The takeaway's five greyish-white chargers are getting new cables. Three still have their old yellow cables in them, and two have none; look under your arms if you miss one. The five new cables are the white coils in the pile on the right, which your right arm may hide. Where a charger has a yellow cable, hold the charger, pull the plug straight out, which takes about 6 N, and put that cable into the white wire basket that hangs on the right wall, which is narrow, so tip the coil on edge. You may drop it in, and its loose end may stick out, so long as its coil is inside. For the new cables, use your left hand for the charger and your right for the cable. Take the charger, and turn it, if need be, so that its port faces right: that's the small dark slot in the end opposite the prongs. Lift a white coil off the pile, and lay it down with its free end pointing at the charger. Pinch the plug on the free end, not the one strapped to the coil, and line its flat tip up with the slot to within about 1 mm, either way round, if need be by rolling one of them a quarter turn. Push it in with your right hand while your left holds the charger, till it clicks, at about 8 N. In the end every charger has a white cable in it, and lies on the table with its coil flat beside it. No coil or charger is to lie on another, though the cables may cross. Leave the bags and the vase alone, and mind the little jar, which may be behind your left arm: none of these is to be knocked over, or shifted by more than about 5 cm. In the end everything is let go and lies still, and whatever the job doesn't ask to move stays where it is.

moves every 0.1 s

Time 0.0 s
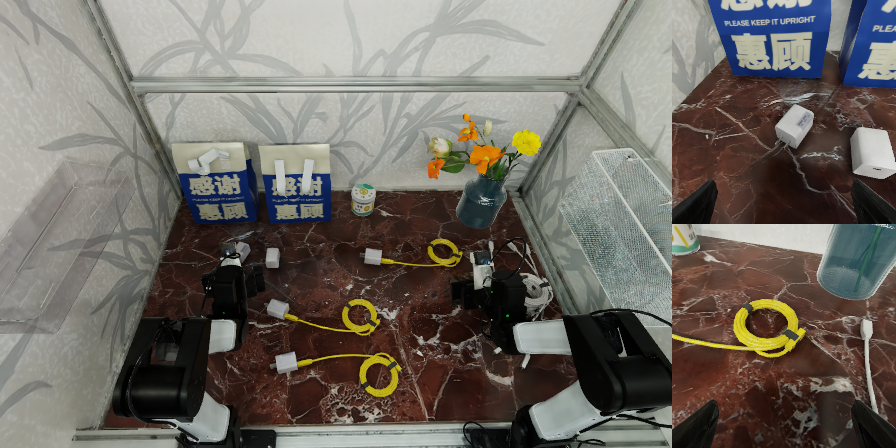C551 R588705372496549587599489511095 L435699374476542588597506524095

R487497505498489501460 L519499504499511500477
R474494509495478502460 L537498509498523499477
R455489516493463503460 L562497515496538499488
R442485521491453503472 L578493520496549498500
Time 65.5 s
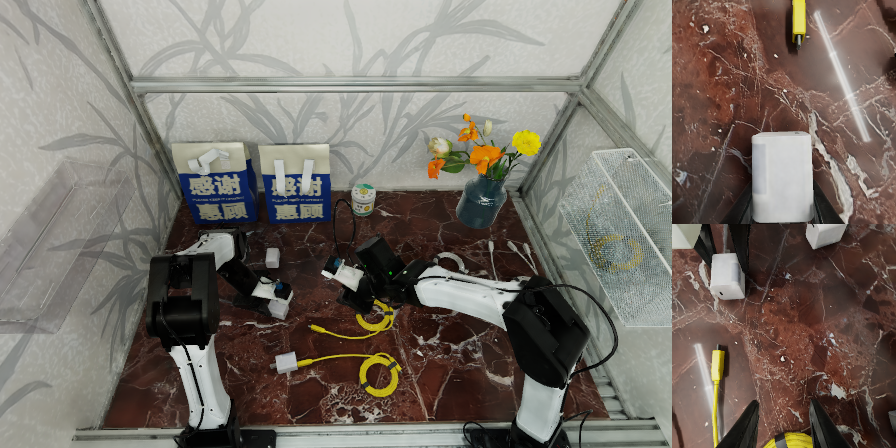C551 R505698357446580527540495592037 L458715351547587483469499405035

R590511509479496457500
R571532494480495465500
R553541483482495474500
R532529479488496484500
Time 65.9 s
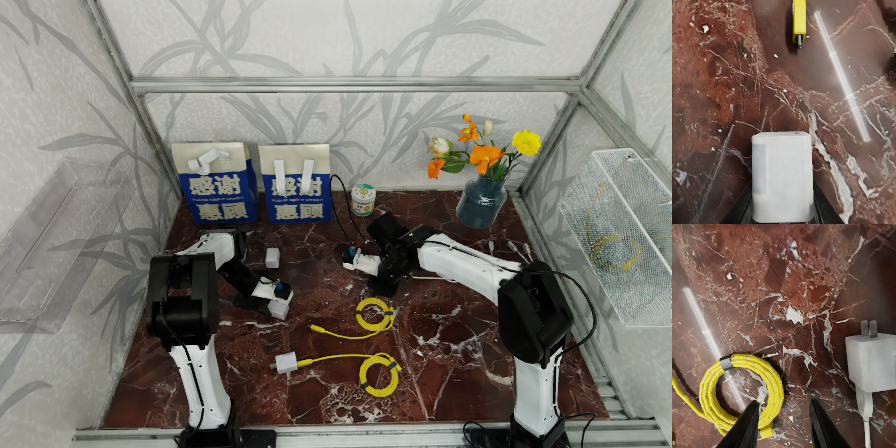C551 R524704361474596513537497593037 L458715351547587483469499405035

R517512486493497492500
R510502492497499497500
R507500494
R505500495
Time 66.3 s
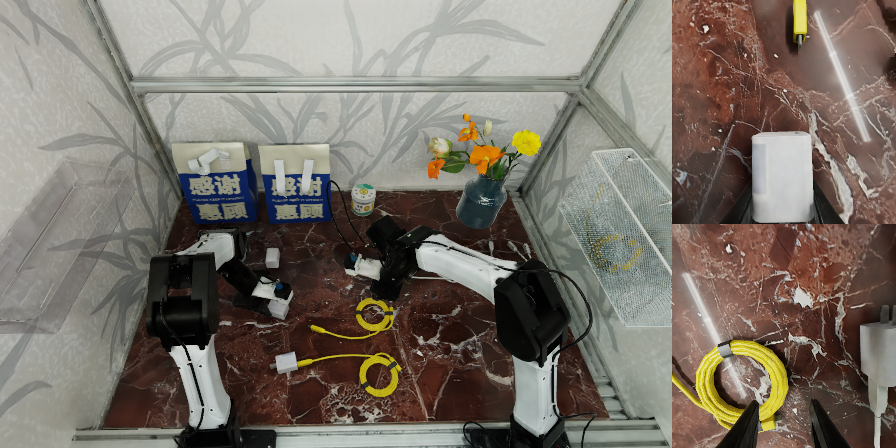C551 R526706359478597511535498594037 L458715351547587484469499405035

R505500495
R505500496
R504499496
R502497497
R500496499
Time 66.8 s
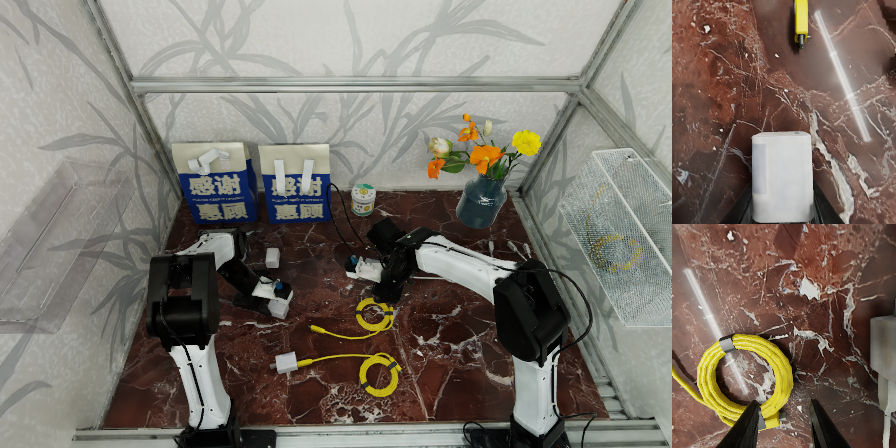C551 R527707358479597509535499594037 L458715351547587484469499405035

R499495500
R498495500
R498495500
R499495500
R499497500
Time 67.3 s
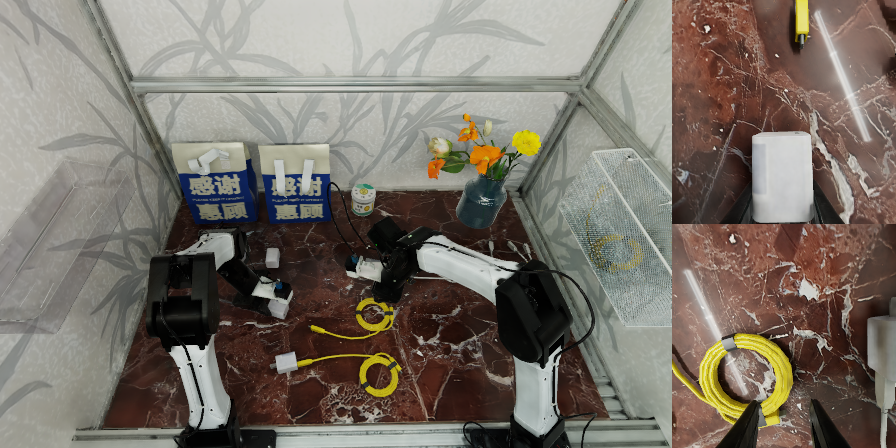C551 R527706358478597509535499594037 L458715351547587484469499405035

hold
hold
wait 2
R499512500499504500500
R499524500499507500500
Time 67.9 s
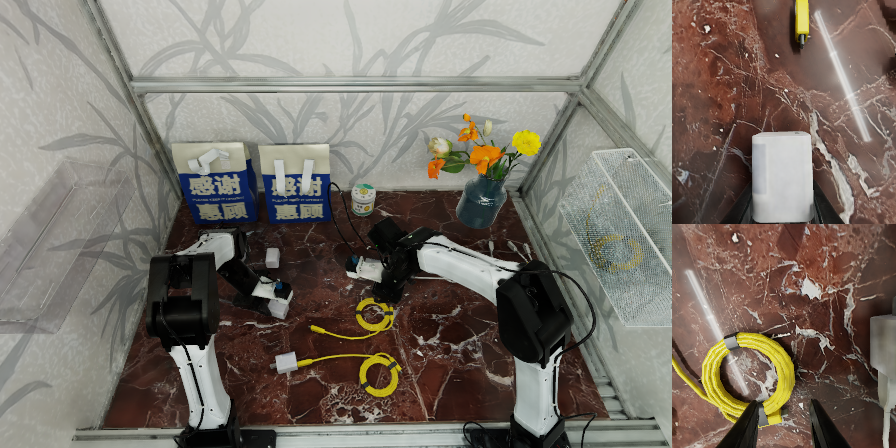C551 R527707357478597509535500594037 L458715351547587484469499405035

R499529500499507500500
R498528504500506500500
R497523507501504501500
R497522507501503500500
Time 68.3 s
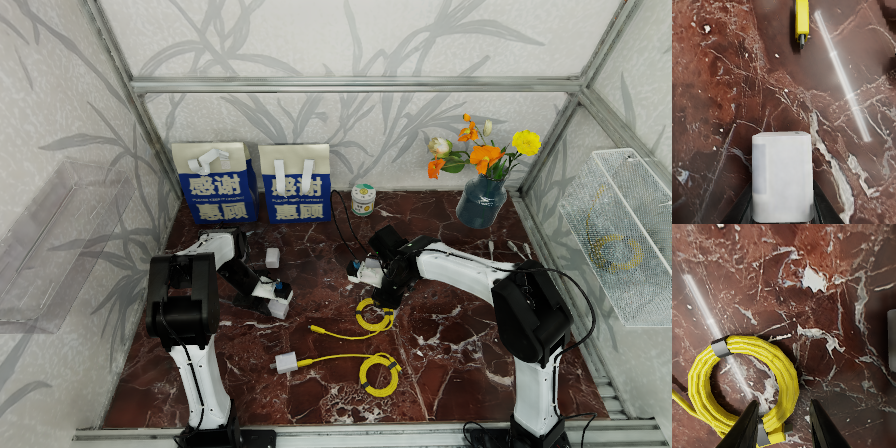C551 R528712357478597510539500592037 L458715351547587484469499405035

R499520504
R499517503499502499500
R500515503499503498500
R501514502498502498500
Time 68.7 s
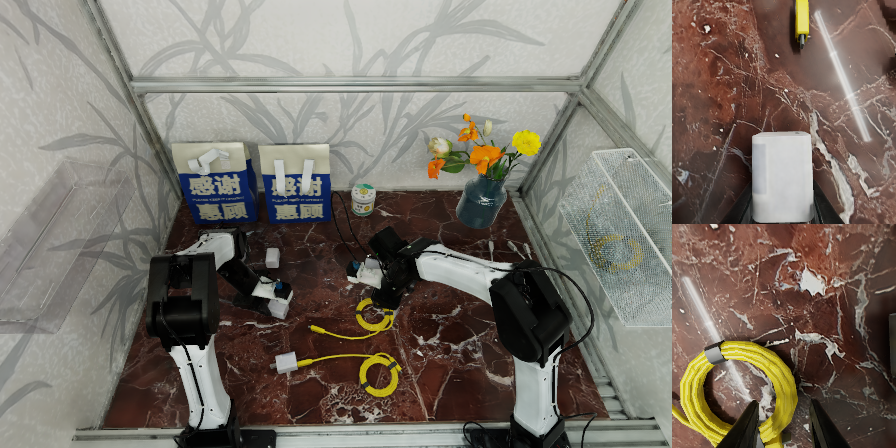C551 R527713357477597511539499592037 L458715351547587484469499405035

R501514502498502498500
R501514502498502498500
R501511502
R500505502
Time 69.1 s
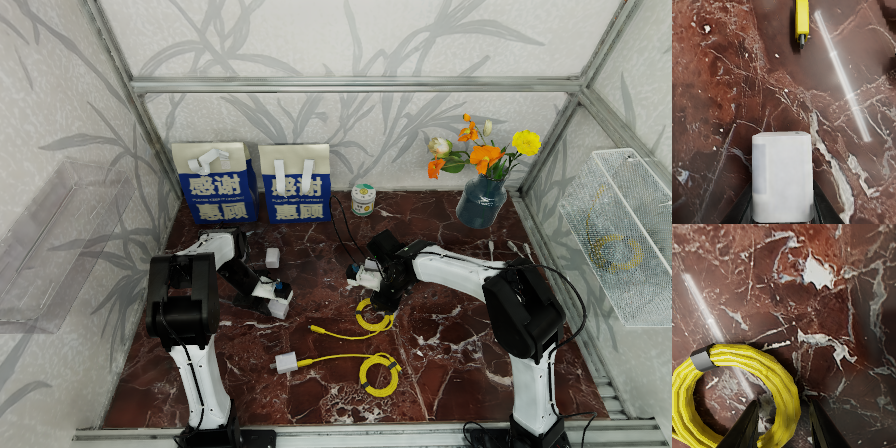C551 R527717357478597509540501592037 L458715351547587484469499405035

R499500503
R500500502
hold
hold
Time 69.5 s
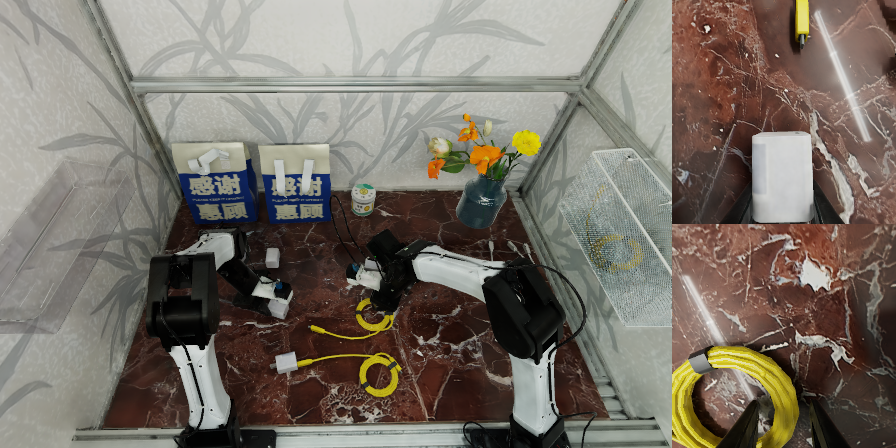C551 R527717357478597509540501591037 L458715351547587484469499405035

R500500501501500500463
R500500501500500500463
R500500501500500500483
R500500500500500500483
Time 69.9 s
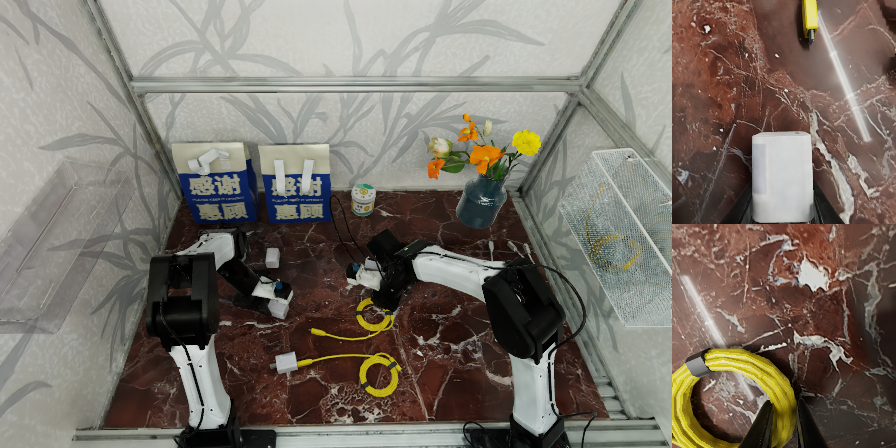C551 R527717358478597509541500591018 L458715351547587484469499405035

R500500500500500500483
hold
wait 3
R500486500
R500471500
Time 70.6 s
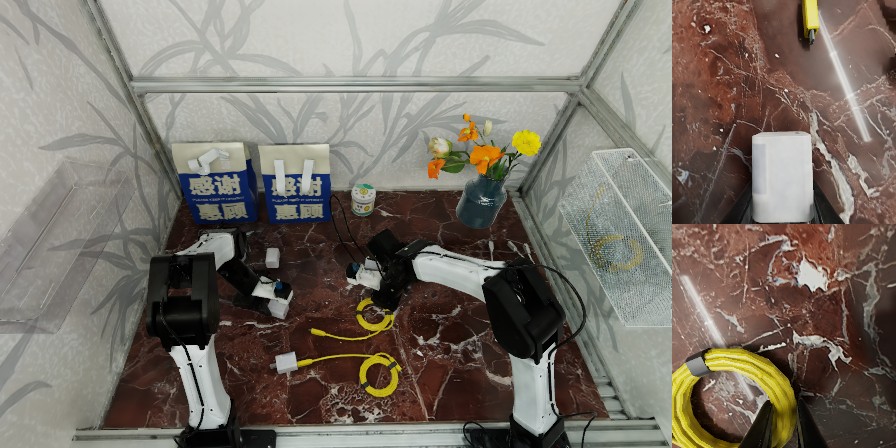C551 R527716358479597510541500591018 L458715351547587484469499405035

R508447500507510501490
R517428499514521501490
R529411497521532502490
R535403497526539503490
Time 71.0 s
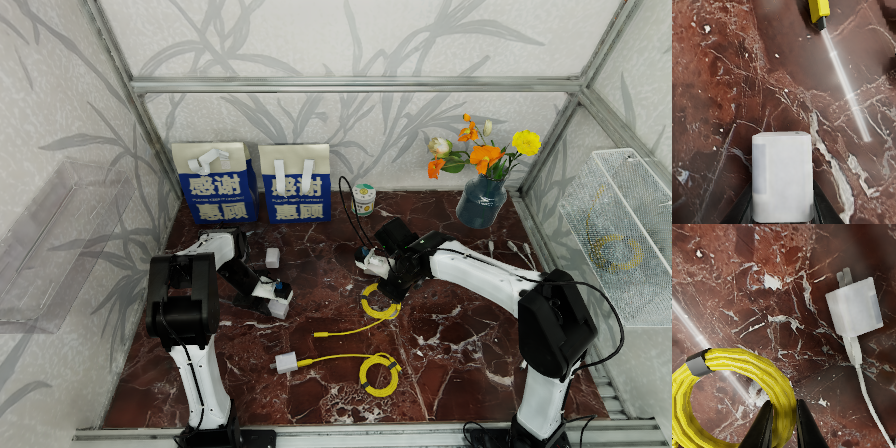C551 R532697359482595527558488581018 L458715351547587484469499405035

R544410496528543503490
R555422496527545503490
R565431496526546502490
R571433497526546502490
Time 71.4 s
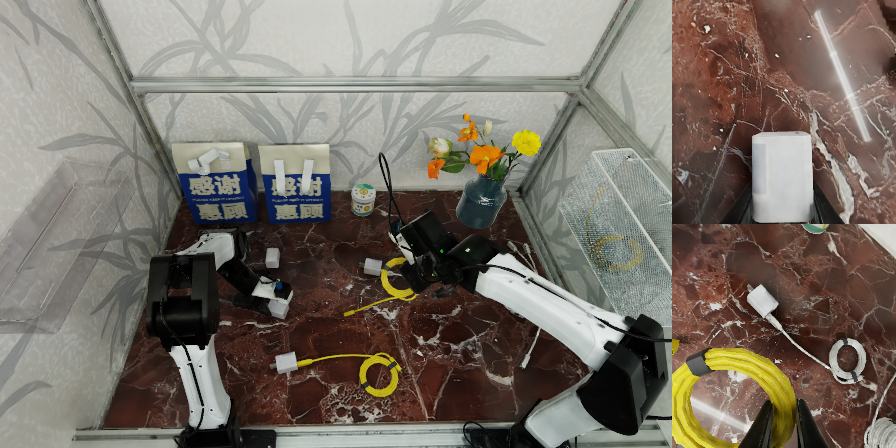C551 R546672358496583556585473546018 L458715351547587484469499405035

R574433497527545502490
R577433496528545502490
R581433495529545502490
R584432495529545502490
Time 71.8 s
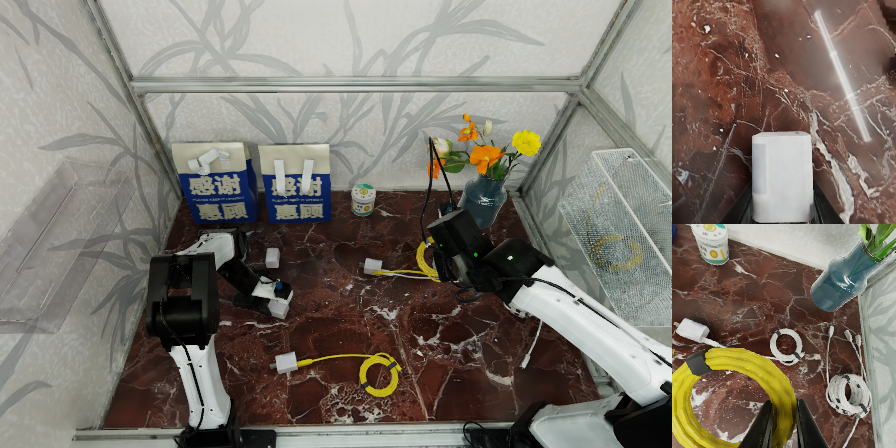C551 R567655358522567571595468501018 L458715351547587484469499405035

R585428494531544502490
R584425493532543502490
R583425490532543502490
R583426488532542502490
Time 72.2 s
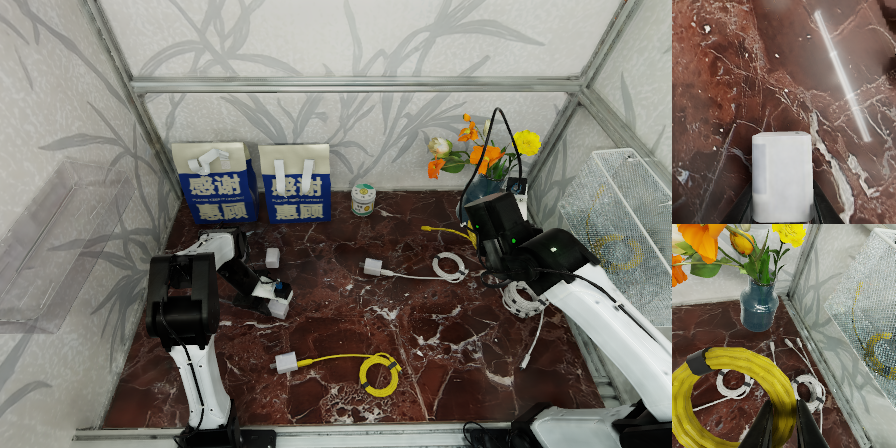C551 R591636359552549570585475454018 L458715351547587484469499405035

R582429486531542501490
R581433484530541500490
R580441485528539498490
R579449486525537496490
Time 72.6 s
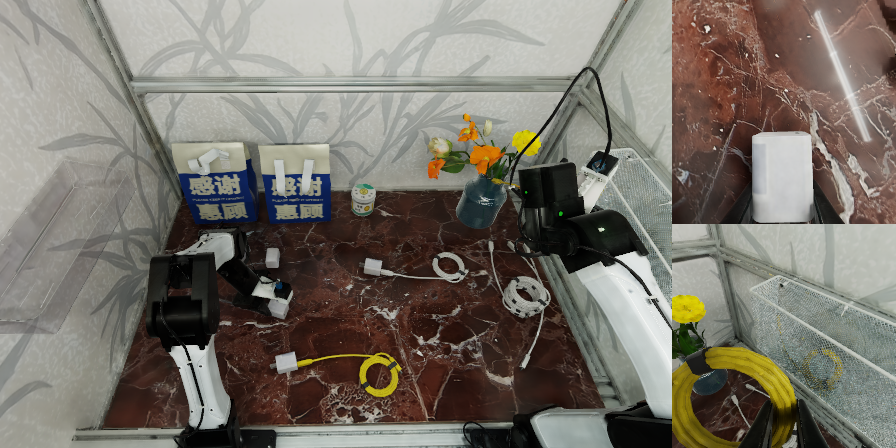C551 R617619357578533553559491419018 L458715351547587484469499405035

R578460488521533494490
R576466491520530493490
R573473492517526491490
R570480494514524491490
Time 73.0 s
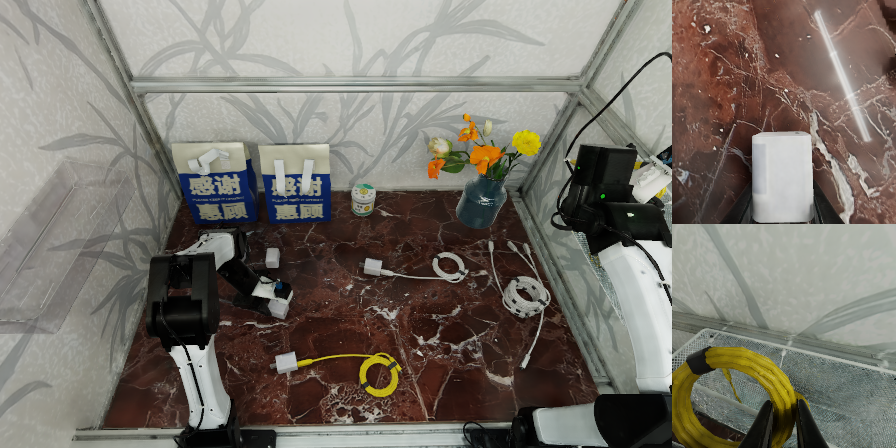C551 R643613354593522528529502404018 L458715351547587484469499405035

R553495496509517493490
R538505498507512496490
R520512497506506498490
R511512498506502500490
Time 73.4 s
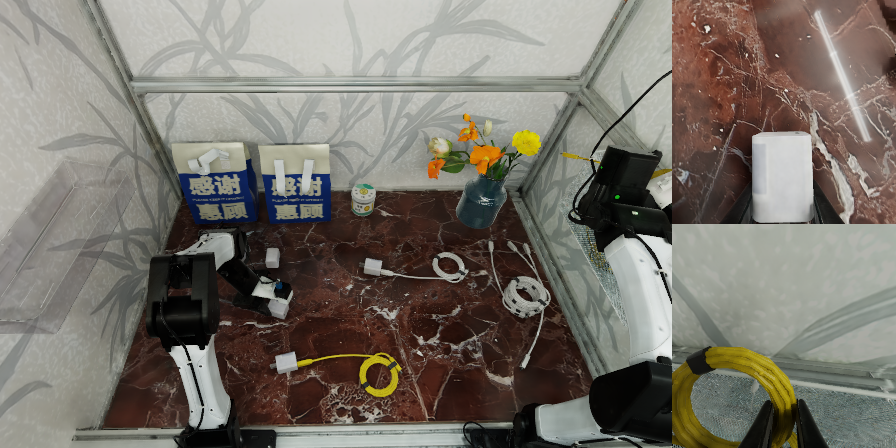C551 R656618354597520516516503401018 L458715351547587484469499405035

R504506498506501500490
R502497497506500500490
R500492496507500499529
R500492496506500499529
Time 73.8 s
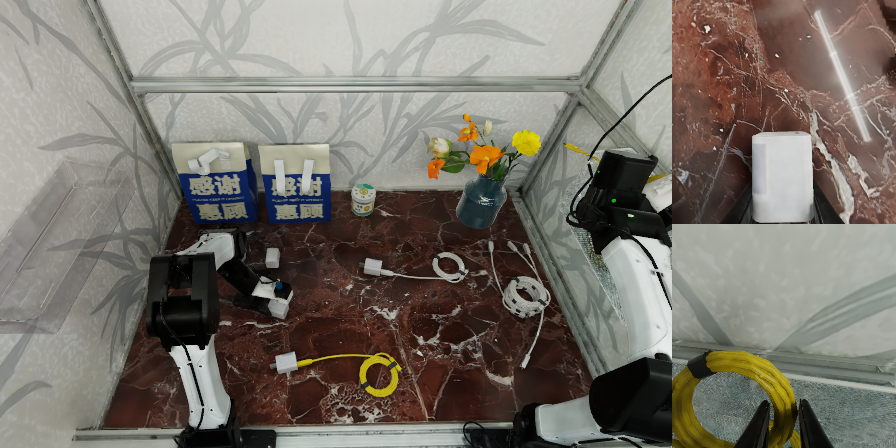C551 R656621355597520516516503401033 L458715351547587484469499405035

R500492496506500499523
R500494495505500499500
R500494495504500499500
R500495495
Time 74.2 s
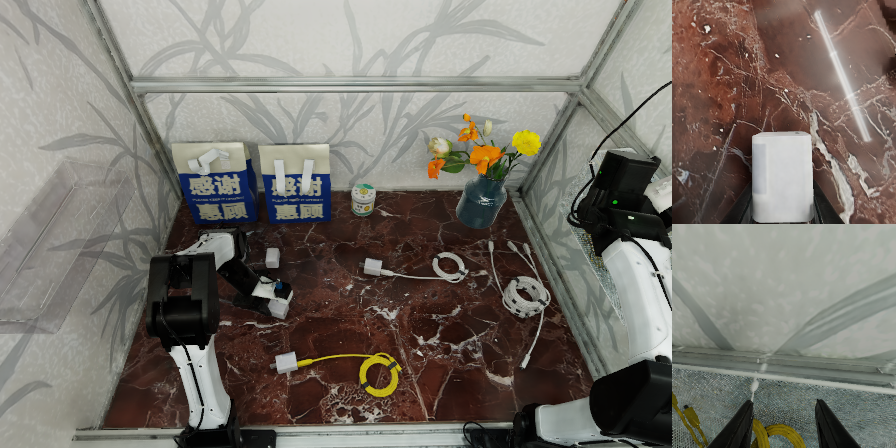C551 R657620354597519517516507401045 L458715351547587484469499405035

R500496497
R499498498
hold
hold
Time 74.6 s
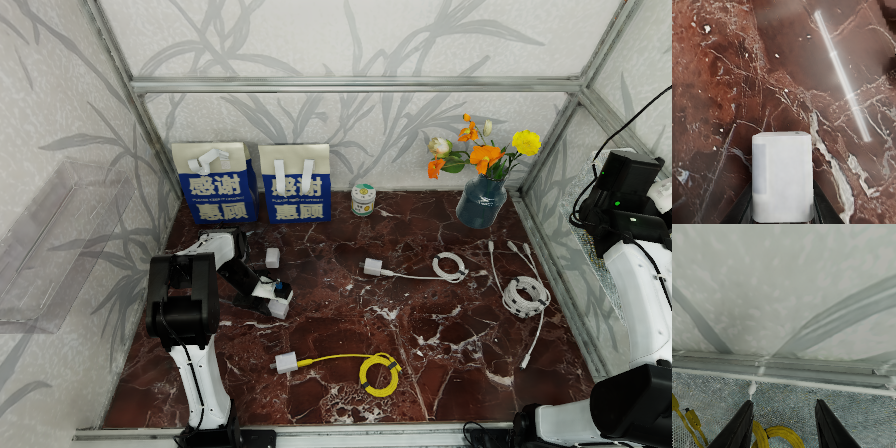C551 R657619354597518517516508402045 L458715351547587484469499405035

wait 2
R481498503497490501493
R463496506495481501493
R439495509492468502495
R425495512489460502500
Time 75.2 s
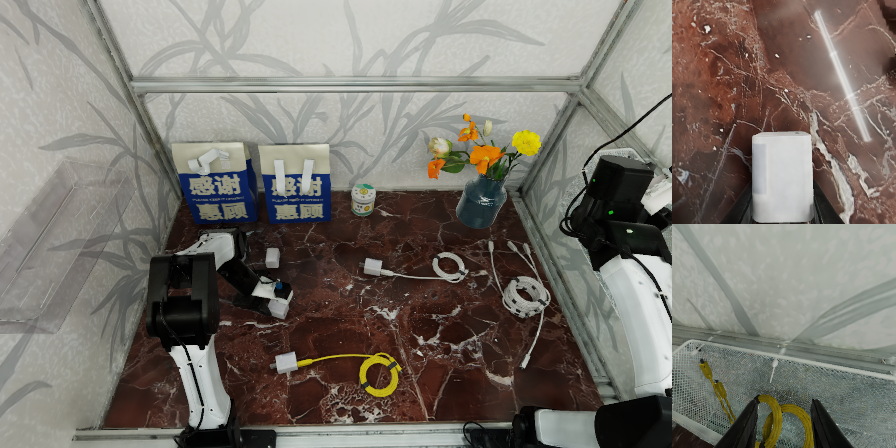C551 R644616355591520536535508407038 L458715351547587484469499405035

R425517514483458506500
R430540517476459509500
R445571518469465513500
R456589516465470515500
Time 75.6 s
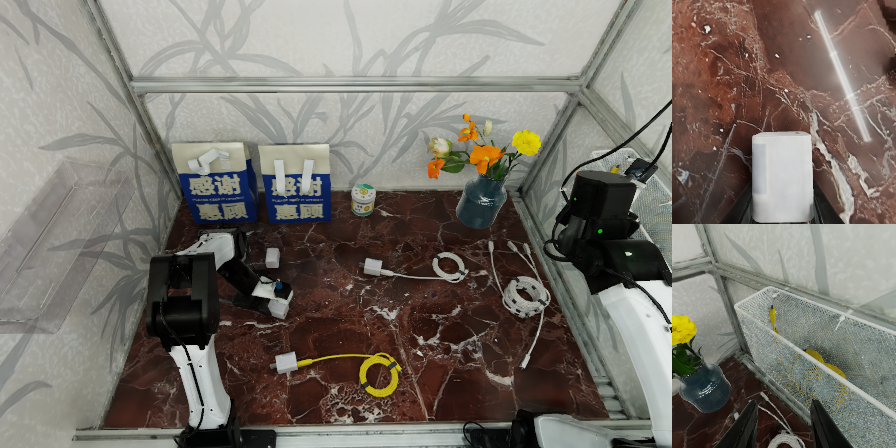C551 R624624358569535564568499427038 L459715351547587484469499405035

R466598512464474517500
R471599510465477518500
R476598509466478519500
R481596507467478520500
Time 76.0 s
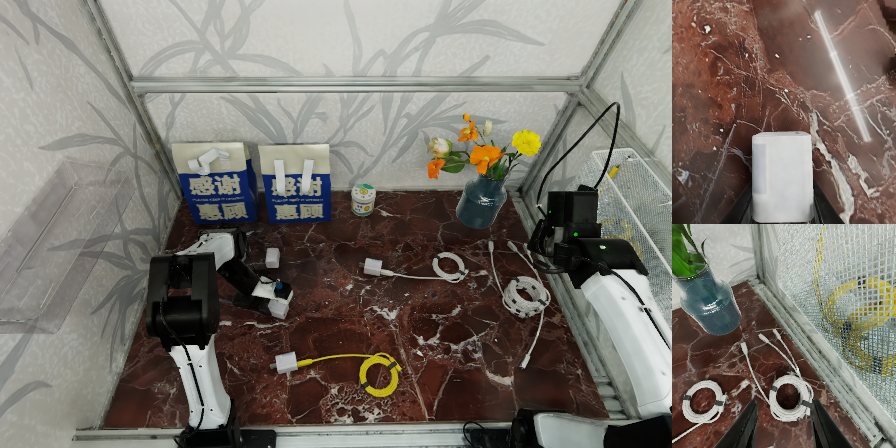C551 R617653361546567558583491445038 L459715351547587484469499405035

R485593507468478520500
R488591506469477520500
R490585505472478519500
R491579504475479517500
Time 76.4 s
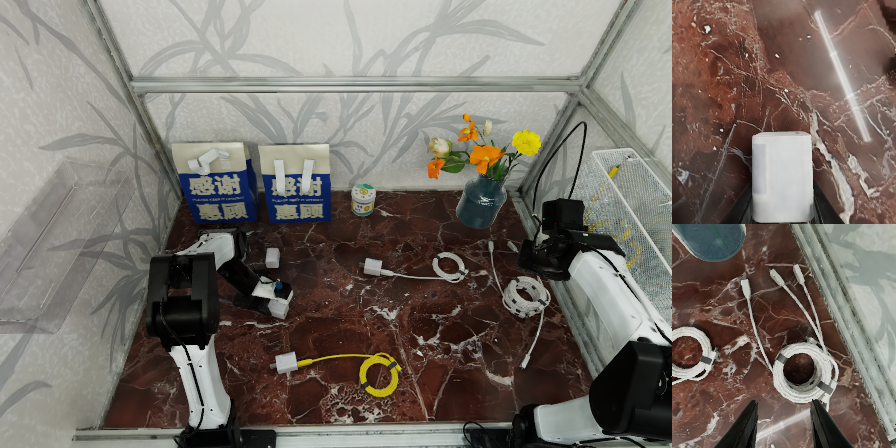C551 R617681363523589539592493462038 L459715351547587484469499405035

R491560502483483513500
R491545502490487508500
R492525501496492505500
R495513502498495503500
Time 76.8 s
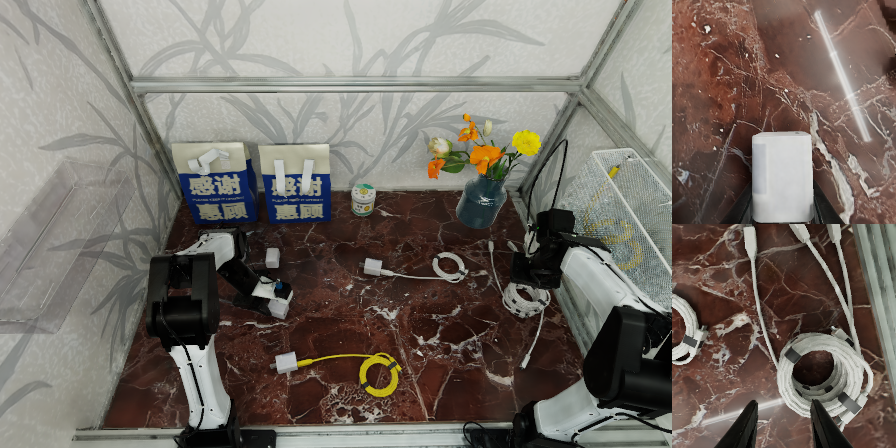C551 R615694362512594532596497471038 L459715351547587484469499405035

R497507502499496502500
R498507501498497501500
R498508499497498501500
R498508498497498501500
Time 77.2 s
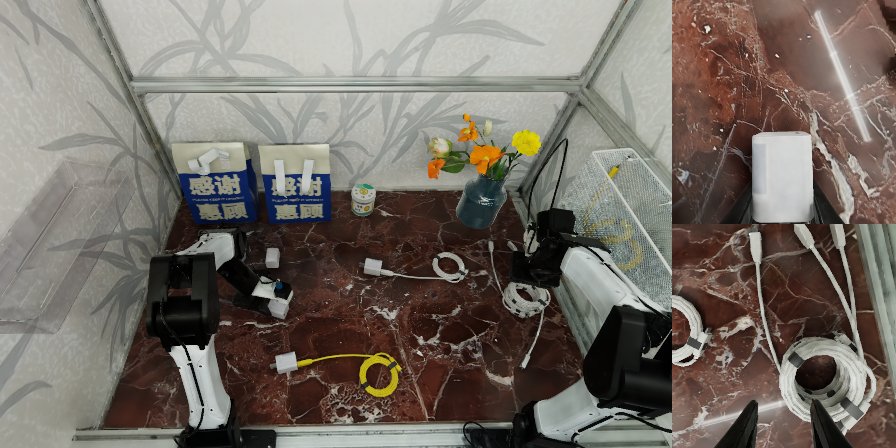C551 R615694363511594533596498473038 L459715351547587484469499405035

R498508498497498501500
R499506498
R499504498
R500502498
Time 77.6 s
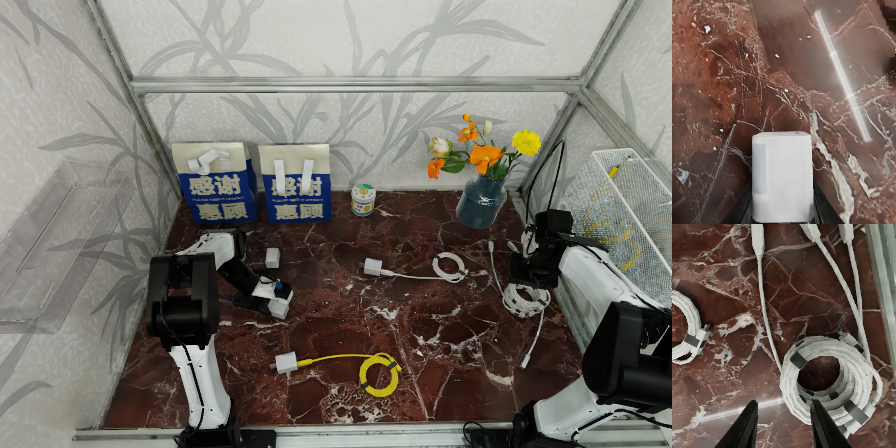C551 R615695363510594531597498474038 L459715351547587484469499405035

hold
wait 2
R501512499500501501500
R503524499
R503528501
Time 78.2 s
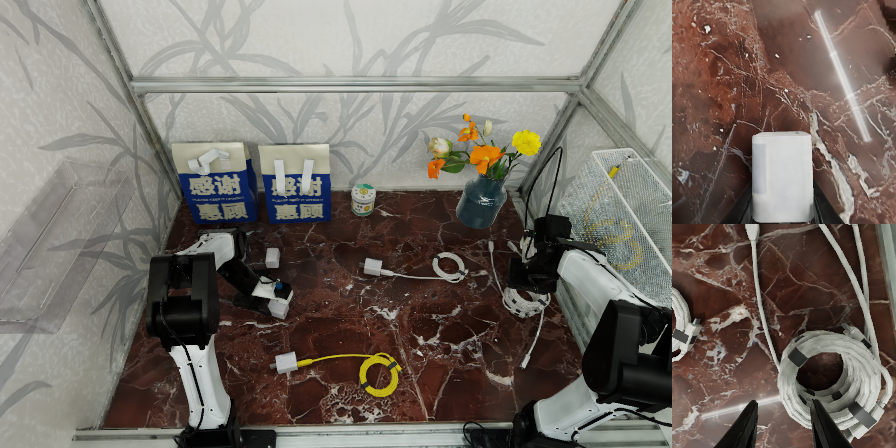C551 R615701361509595528597499474038 L459715351547587484469499405035

R503523505
R502512510504500500500
R502506511505500500500
R502502510505500500500
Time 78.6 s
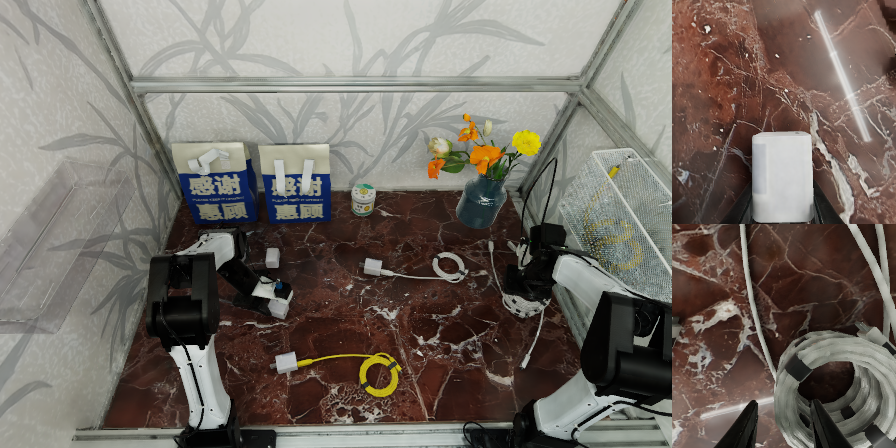C551 R615706361508596528596499474038 L459715351547587484469499405035

R501501507504500500500
R501499505
R500498505
R501497505
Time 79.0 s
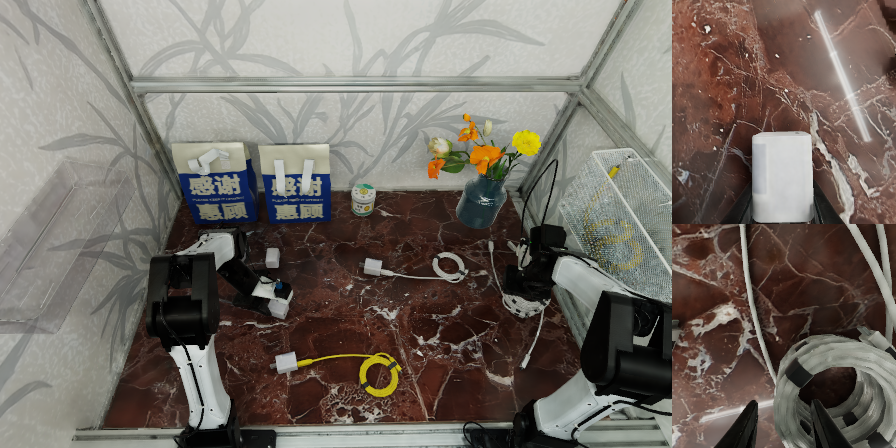C551 R615707362508595530596500474038 L459715351547587484469499405035

R501498504
R500498503
R500498502
hold
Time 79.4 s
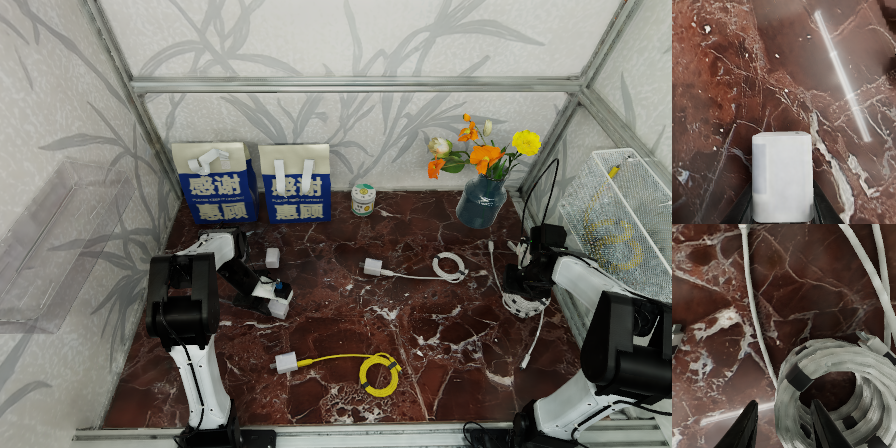C551 R615706363508595531596500474038 L459715351547587484469499405035

hold
hold
R500499500500500500461
R500499500500500500461
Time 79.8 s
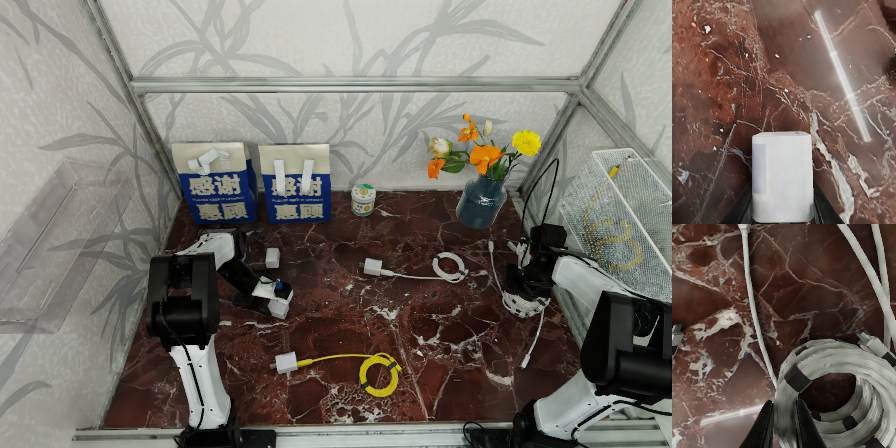C551 R615706363508595531596500474016 L459715351547587484469499405035

R500499500500500500484
R500499500500500500484
R500499500500500500484
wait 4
R500488500
R500476500
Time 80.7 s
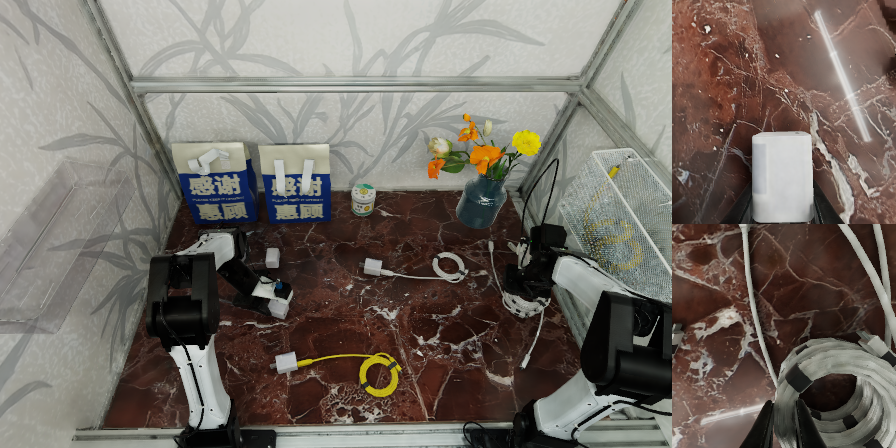C551 R615706362508595530596500474016 L459715351547587484469499405035

R496456505500497499490
R492440512502493499490
R478427515502484499490
R463425512500476499490
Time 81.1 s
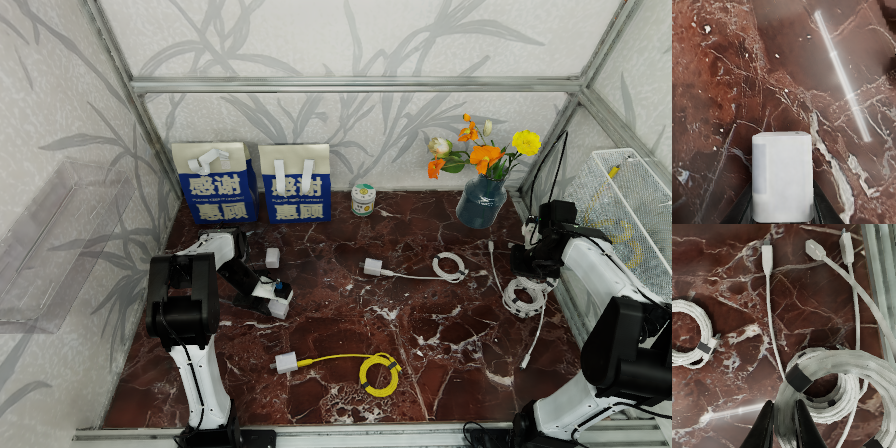C551 R613688368507594534598500481016 L459715351547587484469499405035

R442437495498465500490
R429452479496458499490
R421472462494453499490
R419476458495450499490
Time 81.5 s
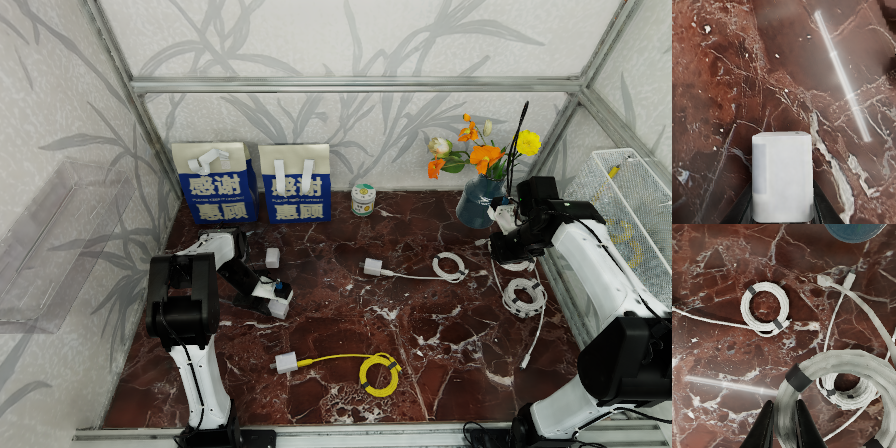C551 R591674365493595532597499523016 L459715351547587484469499405035

R419481459498449499490 L501486500
R419485462500449500490 L501472500
R419495463501449501490 L523465504500495500490
R420502464501449501490 L544464505499490500490
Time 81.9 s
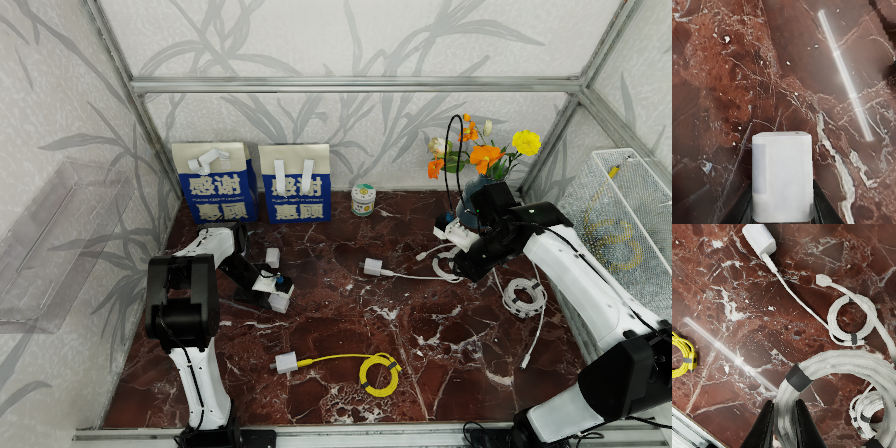C551 R564671353479595522572500570016 L461709353547587486470501405035

R435522468501454502490 L568474506498484500490
R449542471500459501490 L579485510497478499490
R484559483500473501490 L579493518498474499490
R509561497502485502490 L576497523500471498490
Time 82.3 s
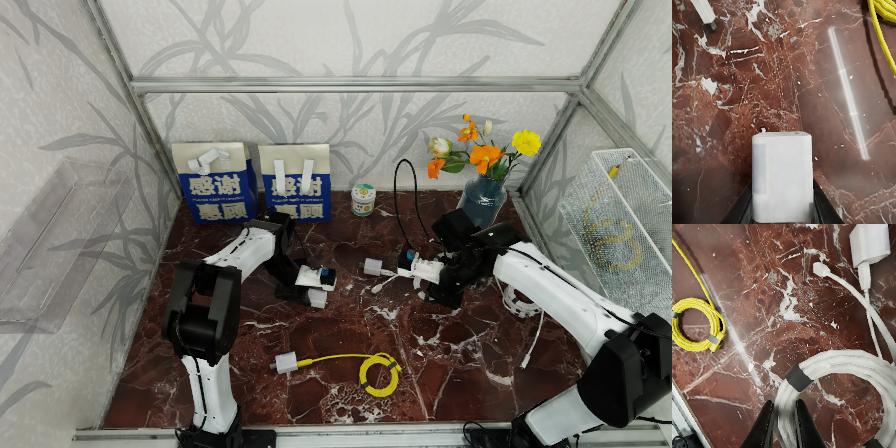C551 R552686342474596508540503591016 L487705353547587489481498402035

R524553507504492503490 L574498527501471498490
R530543512506495504490 L573500530502471498490
R528535514508495505490 L561508532502474499490
R528534511507495505490 L551518531502476500490
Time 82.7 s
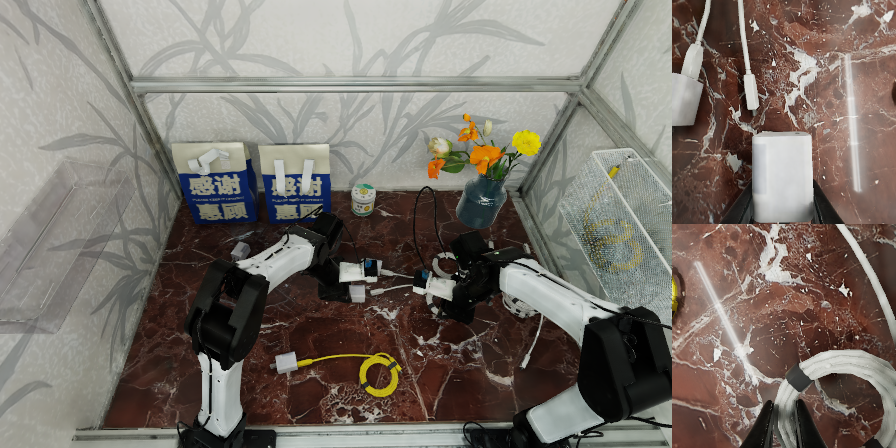C551 R564703342473596508539504592016 L511705355550587497501496400035

R527530509506495504490 L528524526502482501490
R527527508505495504490 L511525524504486501490
R523522507504495503490 L503519522505491501490
R520520504502495503490 L500516517506494501490
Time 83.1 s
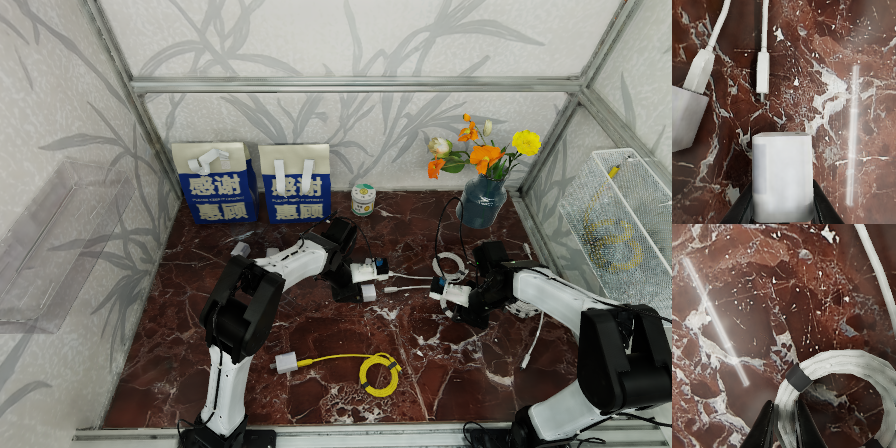C551 R575711344472595511539500592016 L516711358550587501512495401035

R511517502501495502490 L499514513505496501490
R504517500500496502490 L498512510504497501490
R499513498500496502490 L499510510504497501490
R497508498500497503490 L499509510504497501490
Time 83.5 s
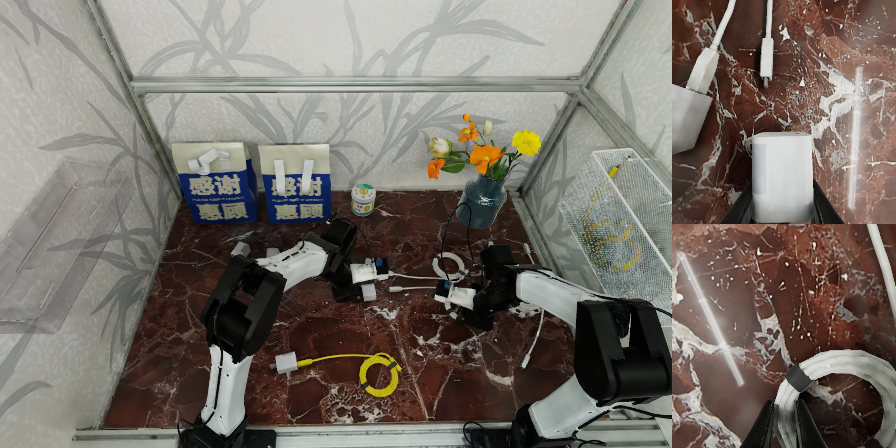C551 R578715345472595512537499593016 L516712359550586503513496401035

R496504498499498503522 L498510509503497502490
R495503497499499503522 L498510509503498502490
R496504496498499502519 L498508507502498502490
R496504496498499502500 L498505505
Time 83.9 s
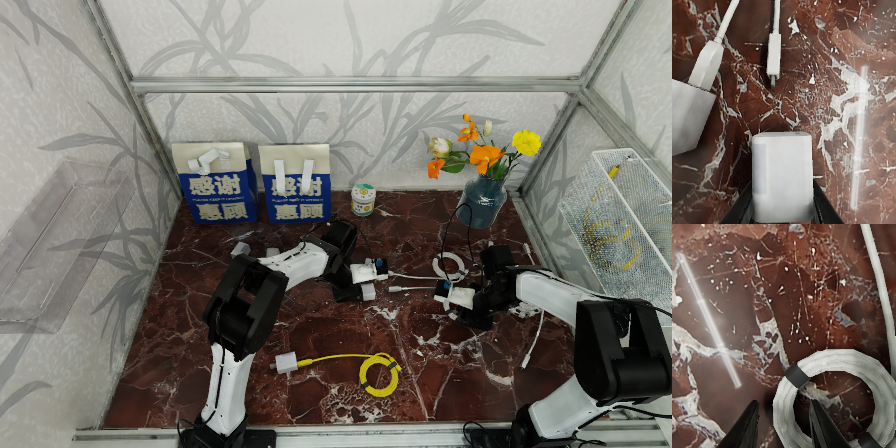C551 R578715346471595513536498593037 L516714361549587505514498401035

R497504495497499502500 L499502503
R498503496 L499500502
R499502496 L499500501500500500524
R500501497 L499500500500500500524
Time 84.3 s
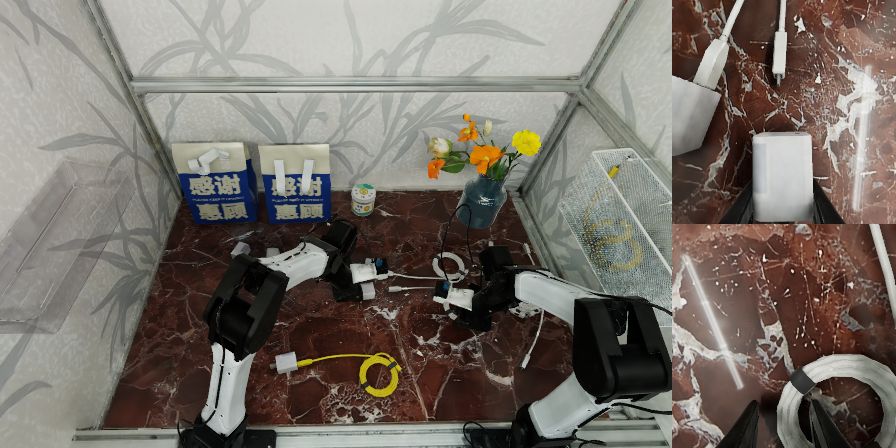C551 R577716345469594512535500594037 L516714362549587507515499401046

R500501497 L499500500500500500522
R500501498
R501500498 L499501498
L499501498
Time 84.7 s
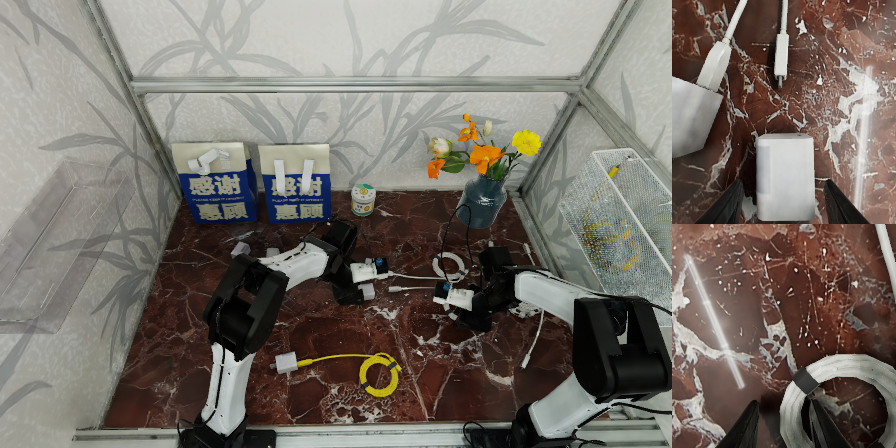C551 R577716345469594511535501594037 L516714362549587507515500401057

L499501498
R500486501 L499501498
R500472501 L499500499
R484462514503493510490 L499489499
